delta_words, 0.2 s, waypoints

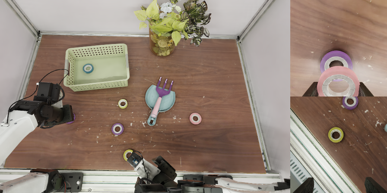R 15 612 -15, -36 87 33, 66 -1 76, 66. L -338 725 198, -6 98 18, 97 1 26, 51. Camera 777, 1 93 38, 100 -1 0

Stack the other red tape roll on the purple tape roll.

R right 0 close 1 L down 14 away 4 tipright 1 close 41
